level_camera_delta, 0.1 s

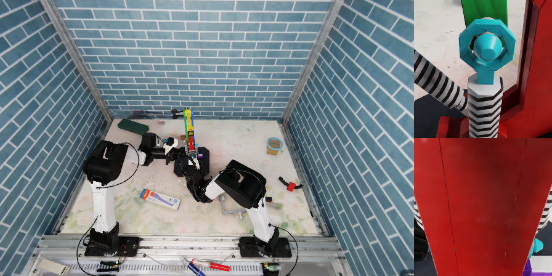R -61 788 524, -13 29 95, 99 -3 15, 34. L -113 779 559, 97 21 12, 13 1 -99, 7. Camera 861, 1 76 65, 100 -1 0

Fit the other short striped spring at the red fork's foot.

R497488494503499505501 L500500500500500500493
